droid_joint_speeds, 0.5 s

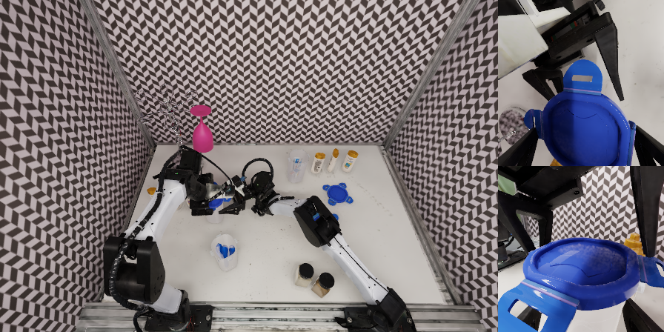R joints 40 164 119 61 -75 14, 357 209 95, -43 90 8, 90 43 3, 74. L joints -7 87 72 -53 12 81, 344 229 148, 33 -25 -91, -94 -4 -33, 93. Camera -112 75 887, 63 2 -78, 1 -100 -2

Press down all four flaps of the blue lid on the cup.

[0.00, 0.00, 0.00, 0.00, 0.00, 0.00, 0.28, 0.00, 0.00, 0.00, 0.00, 0.00, 0.00, 0.00]
